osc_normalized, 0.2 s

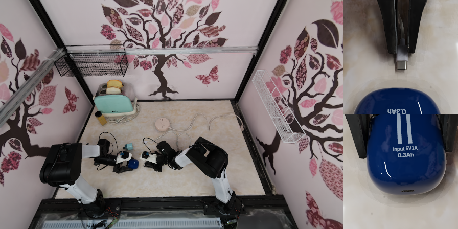R 215 96 15, -1 84 -53, 100 -2 -5, 8. L 217 184 21, 2 -82 -57, -100 -2 0, 56. Camera -123 -56 869, 64 0 -77, -2 -100 -1

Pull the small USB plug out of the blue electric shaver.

[0.013, -0.005, -0.002, -0.001, -0.002, -0.006, 1.00, -0.002, 0.002, -0.001, 0.000, 0.000, 0.000, 0.66]
